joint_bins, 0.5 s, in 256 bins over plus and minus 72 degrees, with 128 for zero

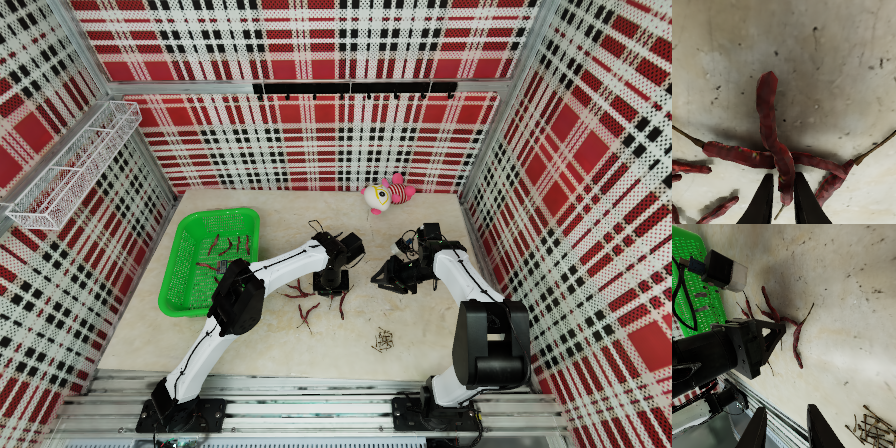R joints 0 88 60 -51 -44 14, 294 -186 130, 14 70 -70, -13 -69 -71, 26. L joints -49 140 121 -70 0 -50, 316 -55 20, 1 0 -100, 2 -100 0, 13. Camera -127 -70 878, 64 0 -77, 0 -100 0

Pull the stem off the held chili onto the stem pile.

128 128 128 128 128 128 78 128 128 129 127 128 128 13
